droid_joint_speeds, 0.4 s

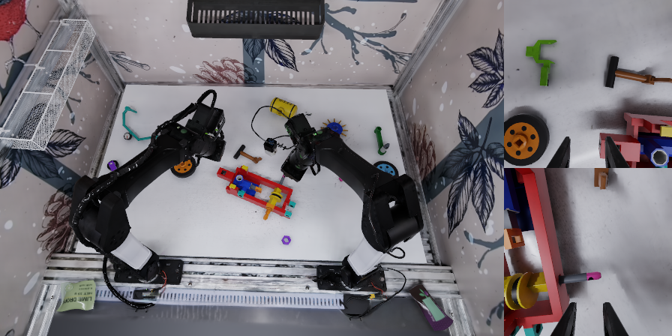R joints 28 99 74 -52 -7 -32, 309 -117 89, 14 23 -96, 86 -50 0, 25. L joints -29 95 76 -44 -4 -10, 358 121 136, 44 -13 -89, -31 -95 -1, 30. Camera -100 -22 908, 45 3 -89, 4 -100 -1

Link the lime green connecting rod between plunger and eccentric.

[0.00, 0.00, 0.01, -0.01, 0.00, 0.00, 0.73, 0.25, 0.40, 0.34, -0.15, 0.13, 0.21, 0.68]
